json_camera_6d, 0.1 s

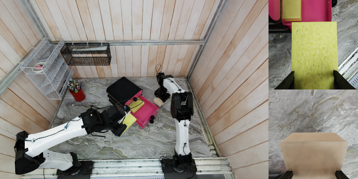R 214 81 997, 6 60 80, 67 57 -48, 58. L -75 201 708, 34 29 89, 72 53 -45, 63. Camera 880, -1 -64 -77
{"right": {"position": [0.214, 0.081, 0.997], "rotation": [0.741, -0.559, 0.371, 0.669, 0.570, -0.477], "gripper": 0.058}, "left": {"position": [-0.075, 0.201, 0.708], "rotation": [0.603, -0.797, 0.035, 0.723, 0.528, -0.445], "gripper": 0.063}}

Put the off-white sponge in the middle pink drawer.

{"right": {"position": [0.208, 0.044, 0.928], "rotation": [0.724, -0.573, 0.384, 0.688, 0.549, -0.476], "gripper": 0.053}, "left": {"position": [-0.075, 0.201, 0.708], "rotation": [0.602, -0.798, 0.035, 0.724, 0.527, -0.445], "gripper": 0.058}}
